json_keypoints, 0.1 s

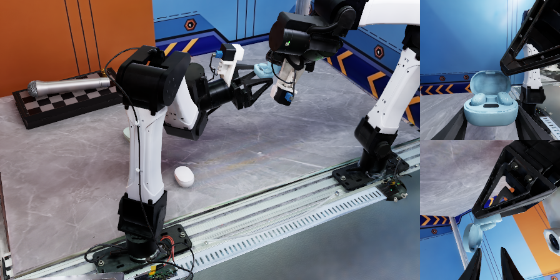R 170 -93 293, 83 3 -56, 24 88 40, 24. L 199 -78 233, -8 -98 21, -100 8 -2, 57. Camera -623 446 790, 71 -34 -61, -42 -91 0
{"right": {"points": [71.1, -97.0, 360.7, 165.1, -112.7, 284.4, 175.7, -73.7, 302.3]}, "left": {"points": [208.5, 38.7, 208.7, 160.4, -75.4, 232.5, 237.6, -81.3, 234.3]}}

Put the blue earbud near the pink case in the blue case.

{"right": {"points": [69.3, -95.8, 364.6, 164.9, -113.4, 290.9, 175.5, -75.3, 308.3]}, "left": {"points": [211.2, 38.9, 205.3, 168.8, -76.0, 228.0, 235.4, -81.1, 228.4]}}
